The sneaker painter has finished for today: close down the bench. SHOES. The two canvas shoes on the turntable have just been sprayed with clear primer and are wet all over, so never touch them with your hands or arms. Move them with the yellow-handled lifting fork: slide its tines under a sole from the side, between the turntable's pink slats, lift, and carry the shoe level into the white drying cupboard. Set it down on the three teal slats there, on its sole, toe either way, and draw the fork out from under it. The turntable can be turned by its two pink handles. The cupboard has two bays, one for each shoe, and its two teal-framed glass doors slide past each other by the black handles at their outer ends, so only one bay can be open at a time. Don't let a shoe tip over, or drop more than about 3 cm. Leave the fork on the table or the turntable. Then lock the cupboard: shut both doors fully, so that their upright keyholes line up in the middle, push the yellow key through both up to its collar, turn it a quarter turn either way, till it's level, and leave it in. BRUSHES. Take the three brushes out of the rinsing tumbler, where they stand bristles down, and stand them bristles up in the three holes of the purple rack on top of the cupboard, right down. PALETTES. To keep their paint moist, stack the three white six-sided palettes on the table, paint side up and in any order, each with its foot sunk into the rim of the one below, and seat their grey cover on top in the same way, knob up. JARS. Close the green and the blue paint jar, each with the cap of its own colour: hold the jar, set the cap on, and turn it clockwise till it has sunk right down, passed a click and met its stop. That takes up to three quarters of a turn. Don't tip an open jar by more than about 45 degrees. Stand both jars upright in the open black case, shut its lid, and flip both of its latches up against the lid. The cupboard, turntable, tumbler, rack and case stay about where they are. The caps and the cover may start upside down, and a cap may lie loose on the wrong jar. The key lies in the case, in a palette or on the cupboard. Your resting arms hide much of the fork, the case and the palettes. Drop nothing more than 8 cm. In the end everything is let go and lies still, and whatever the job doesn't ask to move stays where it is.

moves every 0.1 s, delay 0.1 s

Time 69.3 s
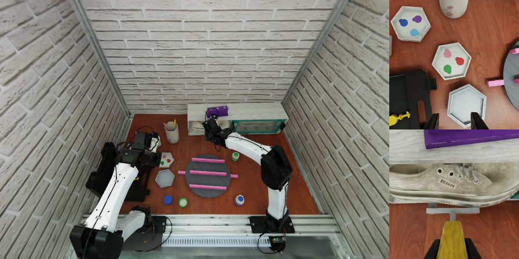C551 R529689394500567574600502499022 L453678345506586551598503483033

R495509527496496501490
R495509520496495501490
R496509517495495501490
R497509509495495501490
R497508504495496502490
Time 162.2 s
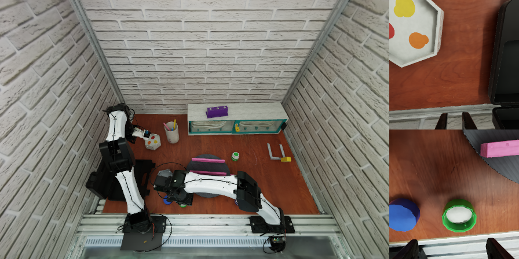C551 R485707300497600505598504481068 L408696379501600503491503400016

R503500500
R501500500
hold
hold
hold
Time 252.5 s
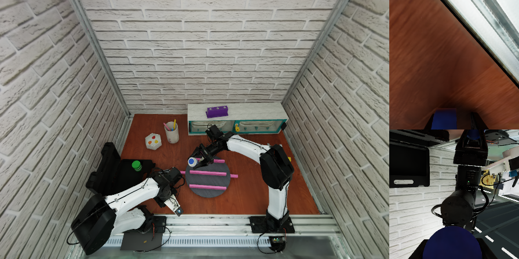C551 R496672333416521450552508415044 L462721305504600502428504431033

L502466502500495499500
L502470500498488499500
L504472500496482497500
L508469502496477495500
L510468504496474493500
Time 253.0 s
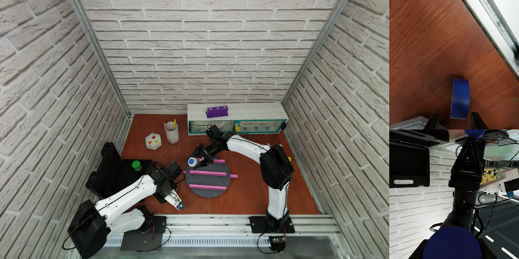C551 R496672333416521450552508415044 L465710308506600505435508424033

L511467504496473492500
L512468503495472492500
L513468503495472492500
L513468504495472492500
L513468504495472492500
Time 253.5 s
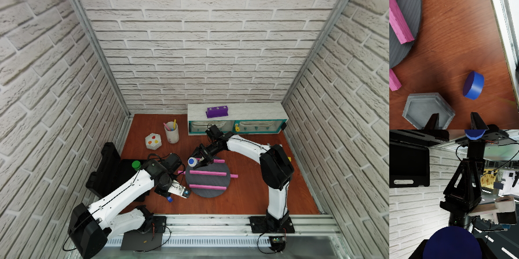C551 R496672333416521450552508415044 L469698311514599508463513408033

L513469505495471491500
L513469505495471491500
L514469506496471491500
L514469507496471491500
L515469507496471491500
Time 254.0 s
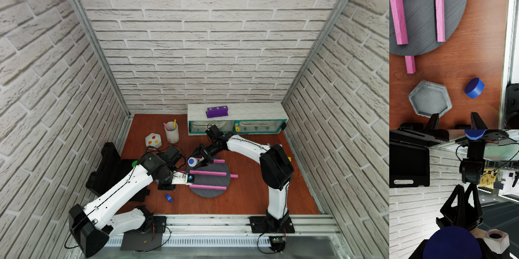C551 R496672333416521450552508415044 L474686314519597512496513401033

L515469508496471491500
L516470508496472491500
L516471509497472491500
L516471509497472491500
L516472511497472491500
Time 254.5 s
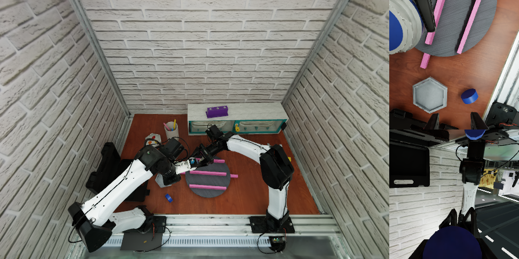C551 R496672333416521450552508415044 L480676317523596518531510405033

L516472513498471491500
L517474516498471492500
L517476517499471492500
L518478519499471492500
L518479520499471492500
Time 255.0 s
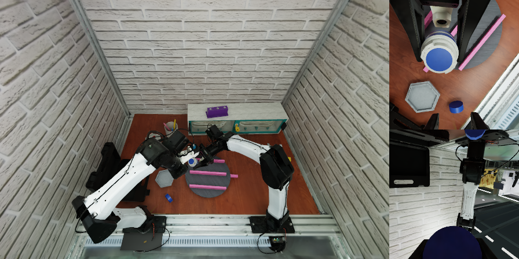C551 R496672333416521450552508415044 L488666322526594523560503420033

L518480521500472493500
L516483520500475493500
L511488515501481495500
L508495513501486496500
L508498512502490497500
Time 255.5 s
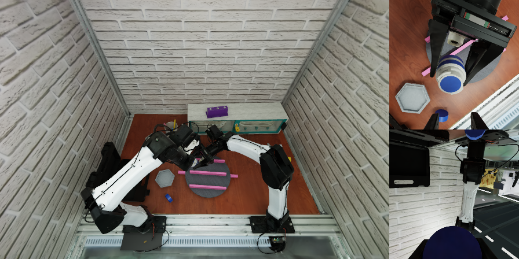C551 R496672333416521450552508415044 L494662328525593528580497440033

L509500513502493497500
L509499512503495497500
L509501511503497497500
L508503510503498498500
L507506510503498499500
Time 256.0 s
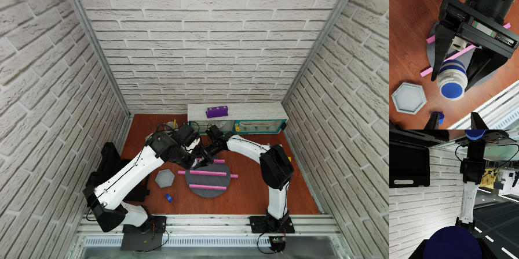C551 R496672333416521450552508415044 L495662330524592529584495445033

L507506510503499499500
L507504510503499499500
L507501509503499498500
L506500508503499498500
L505500507503499499500
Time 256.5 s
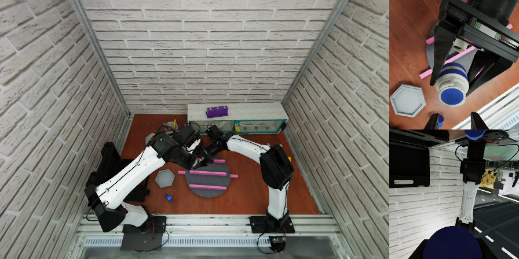C551 R496672333416521450552508415044 L496664330524592530584495446033

L505499507
L505498507503499499500
L504499506
L503499504
L502499503
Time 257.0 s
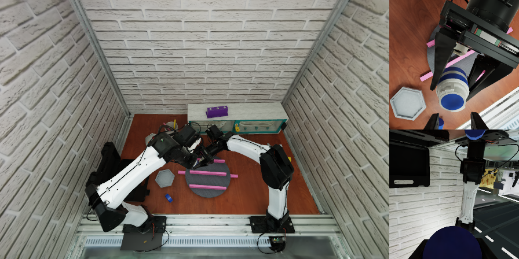C551 R496672333416521450552508415044 L497665332524592531584496446033

hold
hold
hold
hold
hold
R505500506500502500500 L489504490497502503531
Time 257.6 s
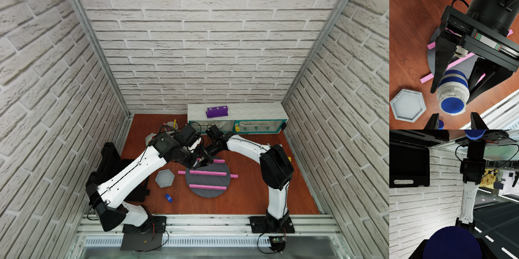C551 R496672333416521450552508415044 L497665332524591532584496446033

R510500513500504500500 L478509480494504506531
R509500512500504500500 L478510479494504506516
R512500514500504500500 L471512472492506508500
R512500514500504500500 L467512469491506508500
R510500512500504500500 L468512470491506508500
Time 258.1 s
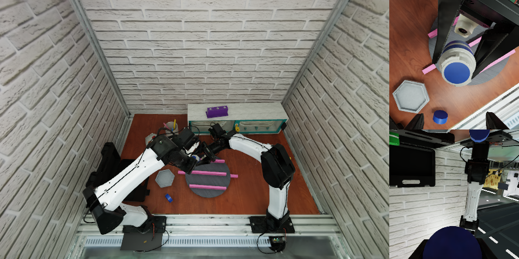C551 R499672337414521454548508413044 L492668328520594528583499444063

R511500514500504501500 L467517469489506509500
R512500514500505501500 L467521468488507510500
R510500512500504501500 L471521471489507509500
R511500513500504501500 L473525472489507509500
R512500513500505500500 L475529474489507508500
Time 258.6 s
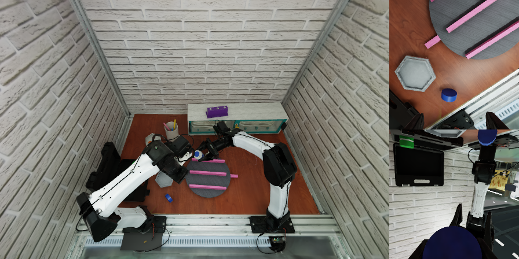C551 R503671343411521460543508410044 L481675319510598517579503439063

R511500512500504500500 L478527477489506508500
R511500513500504500500 L481530481489506507500
R511500513500504500500 L485533483490506507500
R509500511500504501500 L487532485491506506500
R506500507 L489532487491506506500
